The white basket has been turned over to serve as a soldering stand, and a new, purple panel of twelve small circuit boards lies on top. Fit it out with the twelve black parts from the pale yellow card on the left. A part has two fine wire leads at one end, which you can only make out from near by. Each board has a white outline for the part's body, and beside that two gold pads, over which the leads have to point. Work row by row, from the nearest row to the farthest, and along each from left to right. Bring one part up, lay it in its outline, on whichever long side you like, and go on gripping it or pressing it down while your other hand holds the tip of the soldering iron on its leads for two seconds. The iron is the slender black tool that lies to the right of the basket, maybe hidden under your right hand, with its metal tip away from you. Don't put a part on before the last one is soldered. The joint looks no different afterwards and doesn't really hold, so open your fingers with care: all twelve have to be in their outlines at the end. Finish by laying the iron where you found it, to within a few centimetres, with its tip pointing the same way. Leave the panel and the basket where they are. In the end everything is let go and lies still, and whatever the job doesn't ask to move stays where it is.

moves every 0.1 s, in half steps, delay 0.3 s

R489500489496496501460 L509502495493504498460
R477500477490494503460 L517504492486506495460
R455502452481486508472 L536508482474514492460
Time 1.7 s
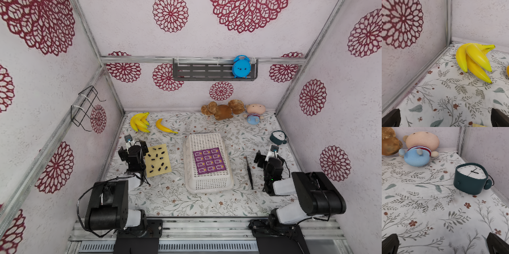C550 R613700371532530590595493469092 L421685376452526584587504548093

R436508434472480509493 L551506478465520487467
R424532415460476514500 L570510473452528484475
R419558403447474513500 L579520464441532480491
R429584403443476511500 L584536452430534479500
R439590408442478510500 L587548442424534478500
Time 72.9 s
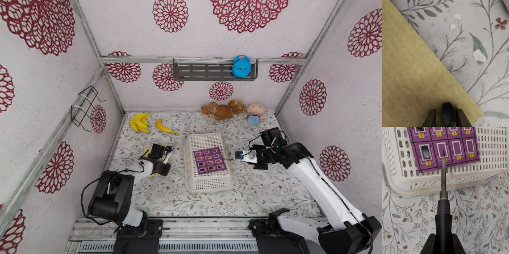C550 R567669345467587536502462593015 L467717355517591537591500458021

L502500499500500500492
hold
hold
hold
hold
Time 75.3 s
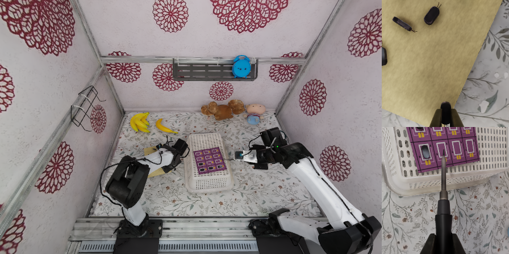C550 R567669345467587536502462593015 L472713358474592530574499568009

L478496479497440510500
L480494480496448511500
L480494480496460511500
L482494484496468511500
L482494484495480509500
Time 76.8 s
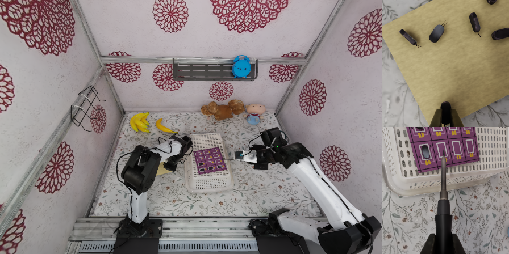C550 R567669345467587536502462593015 L469713356459591508521501598009

L501508502
L501514502
L501512502
L502516503
L501516502
L501518502
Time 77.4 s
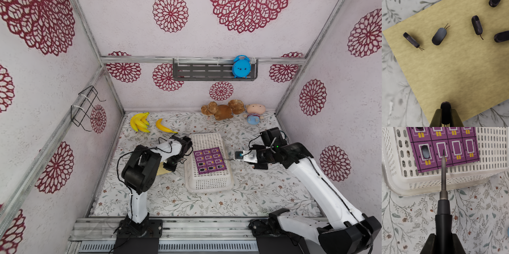C550 R567669345467587536502462593015 L469713356458590507521502598009

L500518500
L500516497
L500514497
L499512498
L498512497
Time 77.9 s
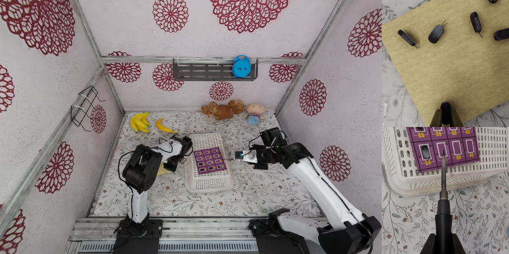C550 R567669345467587536502462593015 L469715356458591507521502598009

L498510497
L500508497
L500504500
hold
hold
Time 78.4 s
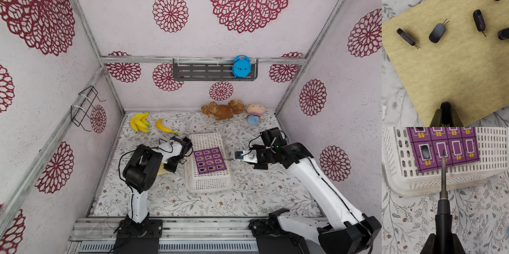C550 R567669345467587536502462593015 L469716356458591507521502598009

hold
hold
L502496499500500500513
L502492499500500500513
L500488500500500500509
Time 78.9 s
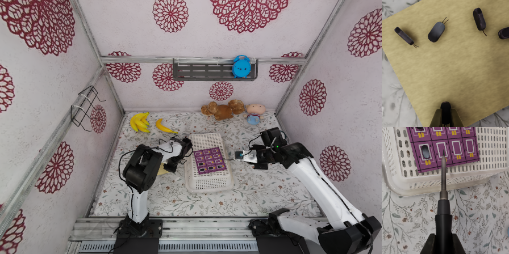C550 R567669345467587536502462593015 L469716356459591508521501598009

L499484498
L499476498
L500470500
L501464502502510499500
L504458505503520498500
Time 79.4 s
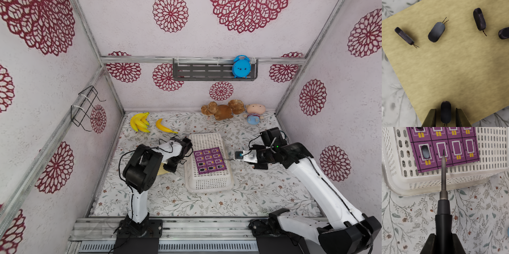C550 R567669345467587536502462593015 L469716356458591507521502598021

L503458508503544498500
L502464506503564498500
L501472507504586499500
L507476515504600499500
L511476524508610497500
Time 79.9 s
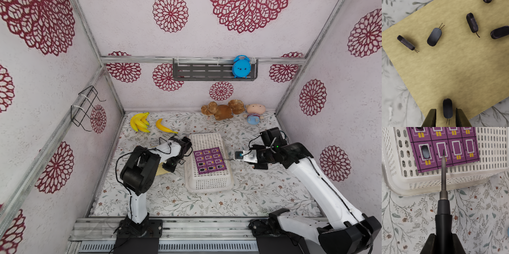C550 R567669345467587536502462593015 L468713355460591512535503594021

L515476532509614495500
L519478534508616494500
L520478535507616492500
L524480534507620492500
L526480530508622491500
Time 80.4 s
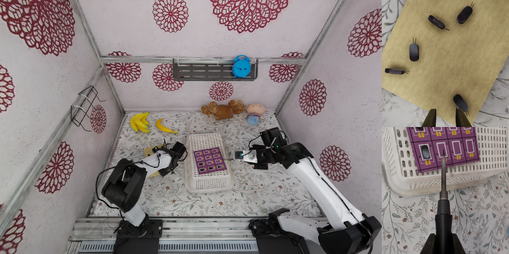C550 R567669345467587536502462593015 L465712352473591531582505557021

L529480528510624490500
L532478528511624489500
L534476527511626489500
L534476524513626487500
L533476520512628486500
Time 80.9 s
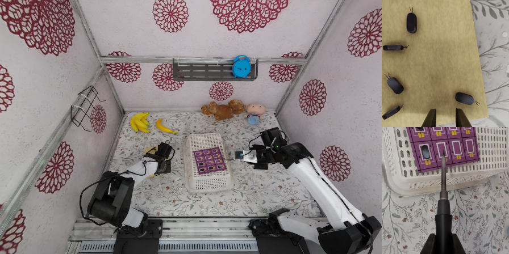C550 R567669345467587536502462593015 L463713353498594535600504494021

L533476520512628486500
L532474518512628486500
L529472515512626486500
L527474509511624484500
L524476504509620483500
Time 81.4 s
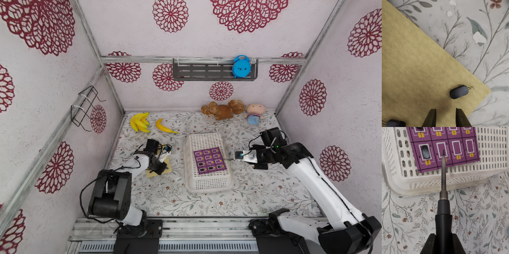C550 R567669345467587536502462593015 L462714355523594524574500432021

L523478500508610484500
L522478496506600482500
L521478494505584484500
L518478494505570484500
L515478493503554485500
